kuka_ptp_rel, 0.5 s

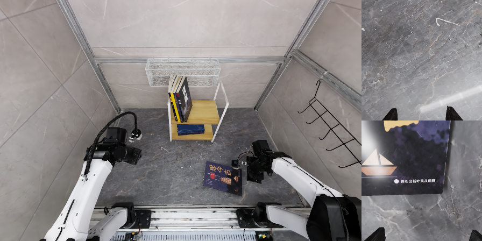R joints -1 72 37 -47 2 -78, 207 -316 58, 13 -4 -99, 96 -24 14, 79. L joints 1 62 57 -61 8 19, 245 286 192, 40 -13 -91, -33 -94 -1, 49. Camera -50 65 801, 65 0 -76, 0 -100 0

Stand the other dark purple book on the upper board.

R: PTP_REL {A1 -0.06, A2 -0.37, A3 -0.49, A4 0.30, A5 -0.12, A6 -0.10}
R: GRIP(80.3)
L: GRIP(47.8)
